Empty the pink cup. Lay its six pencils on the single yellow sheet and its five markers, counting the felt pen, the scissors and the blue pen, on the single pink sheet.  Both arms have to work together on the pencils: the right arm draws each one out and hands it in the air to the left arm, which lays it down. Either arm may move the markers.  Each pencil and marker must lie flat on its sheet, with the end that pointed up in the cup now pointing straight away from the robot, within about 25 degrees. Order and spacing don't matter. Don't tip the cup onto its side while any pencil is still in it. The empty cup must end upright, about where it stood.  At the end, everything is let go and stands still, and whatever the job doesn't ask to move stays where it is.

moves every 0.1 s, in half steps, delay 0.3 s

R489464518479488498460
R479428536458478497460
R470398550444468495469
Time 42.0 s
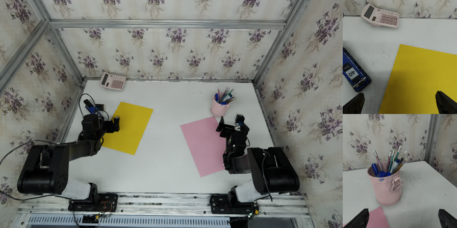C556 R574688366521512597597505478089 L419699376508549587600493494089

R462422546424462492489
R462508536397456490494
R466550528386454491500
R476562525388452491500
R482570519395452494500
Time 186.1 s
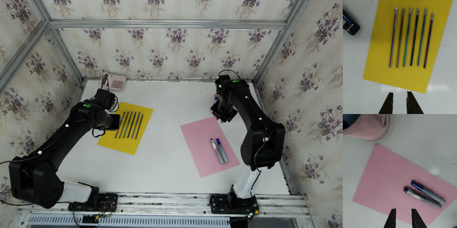C556 R558685364508599508568501427019 L432683354502594535600499498015

R520476577534570489500
R523494588530568487500
R526502595529568488500
R530514600526558488500
R533526598520546490500
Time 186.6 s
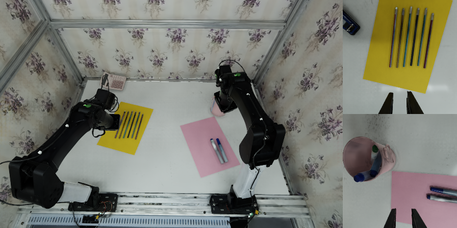C556 R561676374520595524530517406019 L432683354502594535600499498015

R536534595514536489500
R539540596513530490500
R533532568508522491500
R523524538506514491500
R513514518503508490500
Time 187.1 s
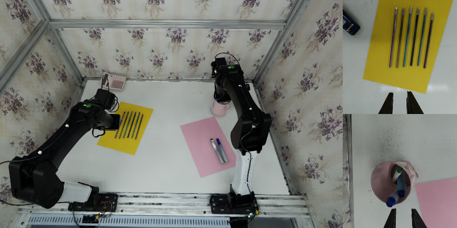C556 R564678392530591528504528404019 L432683354502594535600499498015

R512510516503506490500
R509510516504504492500
R508510517504504492500
R506510518502504493500
R504510515
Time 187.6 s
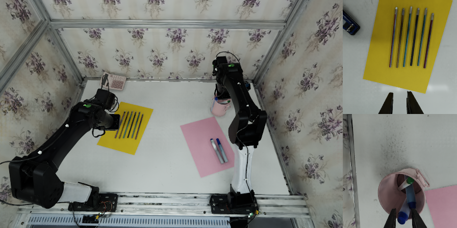C556 R567680396533591527498529404019 L432683354502594535600499498015

R501508512
R498502504
R497498502
R496500501
R496500501
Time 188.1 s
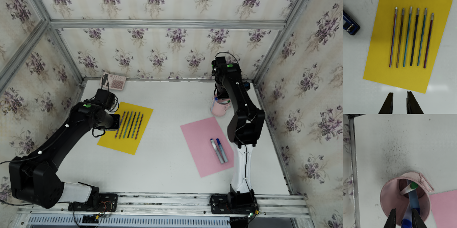C556 R569682398536589527496530405019 L432683354502594535600499498015

hold
hold
hold
hold
R501510494502512503506
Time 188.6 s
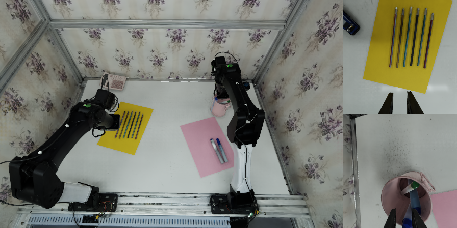C556 R569681398536589527497531405019 L432683354502594535600499498015

R501520492505526506506
R503530488506536508494
R504534485506542508491
R508536491504532505494
R512538496501520502500
R517544502498510501500
R521550504497506500500
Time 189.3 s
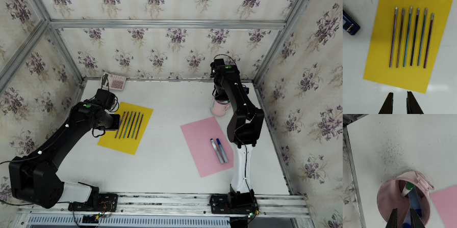C556 R569685397537590525481533408015 L432683354502594535600499498015

R520548507
R523546508
R522538506
R521534504
R516528501
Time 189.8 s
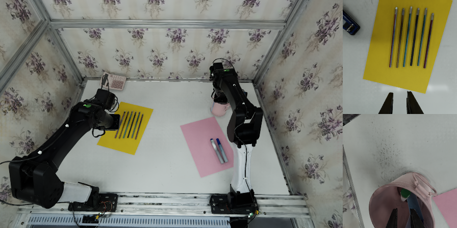C556 R569691398538590524476534409015 L432683354502594535600499498015

R512524499
R510520497
R511518494494500499500
R510518493493500500500
R511516492493500500500
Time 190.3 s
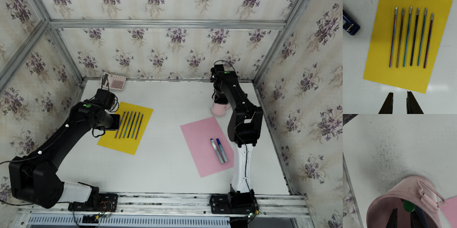C556 R571694400538589525474536410015 L432683354502594535600499498015

R511516492493498500500
R510514493494498499500
R505512494
R500506497
hold
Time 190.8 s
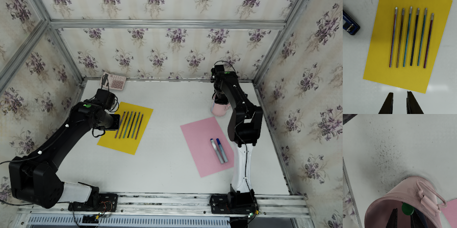C556 R572695400538589524474535410015 L432683354502594535600499498015

hold
hold
R497500500498500501485
R497498500498500501485
R499498498500500500492
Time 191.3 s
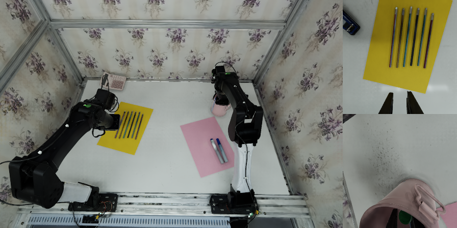C556 R573696399538590522475534409015 L432683354502594535600499498015

R497498500500500500493
R499498498500502500493
hold
hold
hold
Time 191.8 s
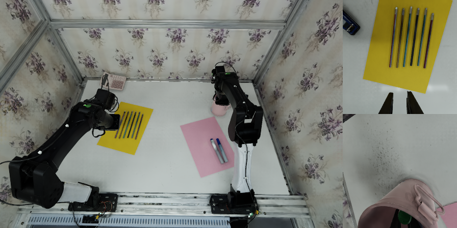C556 R573697399538590522475533409008 L432683354502594535600499498015

hold
hold
hold
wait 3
R503482500500500500507
R504466499
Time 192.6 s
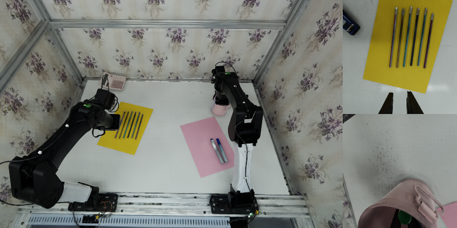C556 R573697399538590522474533409008 L432683354502594535600499498015

R503454498
R504448495
R506454491
R506458488
R516452478
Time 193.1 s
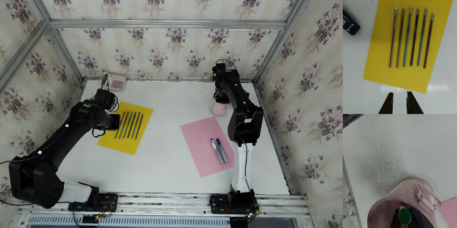C556 R573693399538590522474534409008 L432683354502594535600499498015

R526440468
R542426459496492501500
R552408453496486501500
R552400466497464502500
R547392480502446503500
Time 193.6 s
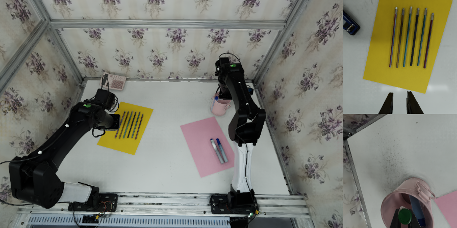C556 R575683398539590522473533410008 L432683354502594535600499498015

R529404496504430502500
R514422505506422501500
R492436509504412499500
R479442508503406498500
R467446500502402496500
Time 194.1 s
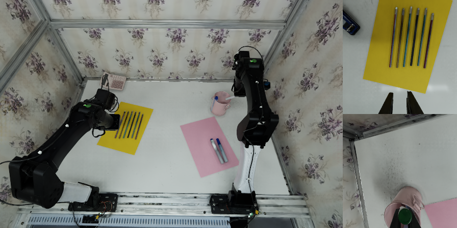C556 R587672393532592524490529405008 L432683354502594535600499498015

R462450489498400494500
R454456479495404494500
R453462468492408493500
R435486436482406496500
R418506407472400499500
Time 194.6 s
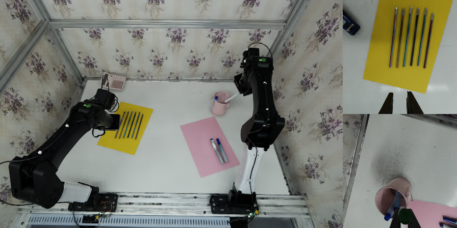C556 R584668393516594531539523411008 L432683354502594535600499498015

R402530383462402503500
R392542379459404506500
R392552379458408507500
R397554380458412507500
R402554379459414508500
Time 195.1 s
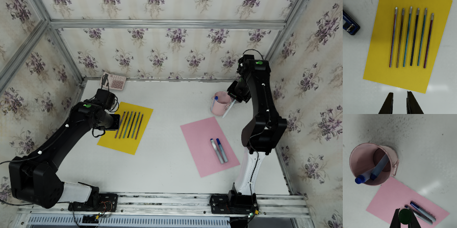C556 R575673381504598518576508436008 L432683354502594535600499498015

R405552376457418510500
R416554388460426510500
R426558401460434510500
R450564433466454508500
R470576460469472506500
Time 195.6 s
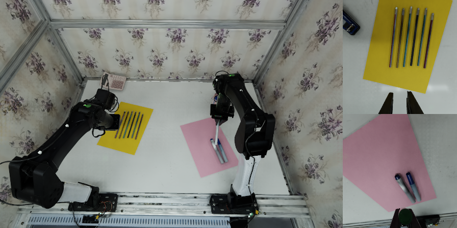C556 R554690357502598481599496489008 L432683354502594535600499498015

R486586478474486505500
R493588488481492504500
R492572493509496508500
R490560500534496512500
R490534503534496512500
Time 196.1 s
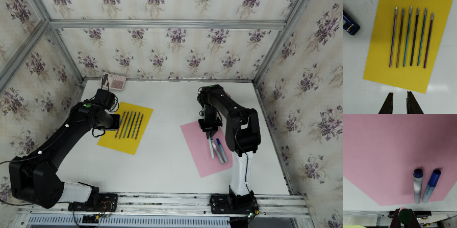C556 R546704347508592461599496513008 L432683354502594535600499498015

R486508525534498512500
R483498538528498511500
R484500529520498510500
R487498522516498508500
R489496518516498508500
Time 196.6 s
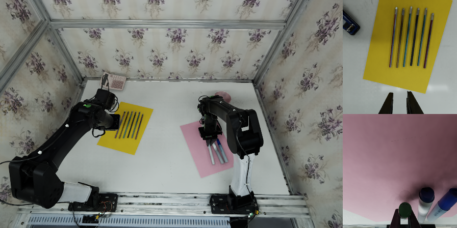C556 R547713344507594465599497513008 L432683354502594535600499498015

R489494516513498508500
R491494512509498506500
R492496509505498504500
R494502502
R496502498
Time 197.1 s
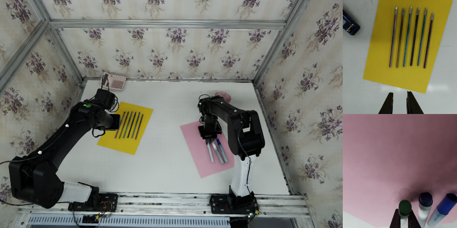C556 R546713346506596472599498513008 L432683354502594535600499498015

hold
hold
R499500496
R501500494
R501500494
